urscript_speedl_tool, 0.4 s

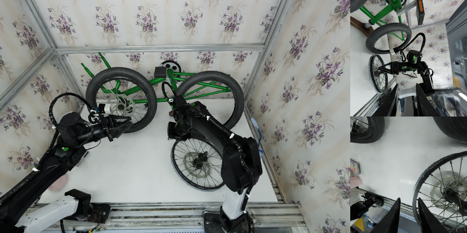R -11 663 459, -34 93 13, 94 34 3, 36. L -182 504 428, 89 2 45, 10 -99 -14, 34. Camera 840, 0 74 67, 100 0 0

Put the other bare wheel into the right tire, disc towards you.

speedl(in_tool([-0.028, 0.016, 0.001, 0.00, -0.21, 0.14]), a=5) # right
rq_move(161) # right
speedl(in_tool([0.001, 0.000, -0.001, 0.00, 0.01, 0.01]), a=5) # left
rq_move(161) # left
